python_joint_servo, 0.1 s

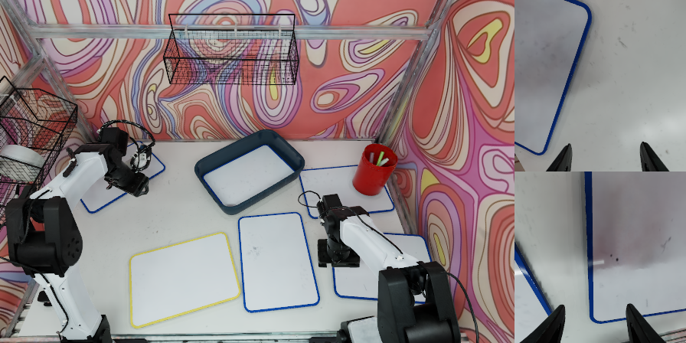R joints 9 81 47 -58 9 13, 211 -298 52, 0 -16 -99, -7 -98 16, 58. L joints -1 112 92 -52 -1 26, 444 305 105, 31 1 -95, -41 -90 -14, 60. Camera -120 -74 868, 63 0 -77, -1 -100 0
right.servo_j([0.159, 1.411, 0.819, -1.007, 0.163, 0.229])
right.gripper.move(0.058)
left.servo_j([-0.009, 1.956, 1.609, -0.900, -0.012, 0.458])
left.gripper.move(0.060)

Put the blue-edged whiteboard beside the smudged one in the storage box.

right.servo_j([0.159, 1.432, 0.784, -0.991, 0.182, 0.246])
right.gripper.move(0.057)
left.servo_j([0.064, 1.921, 1.604, -0.891, 0.054, 0.694])
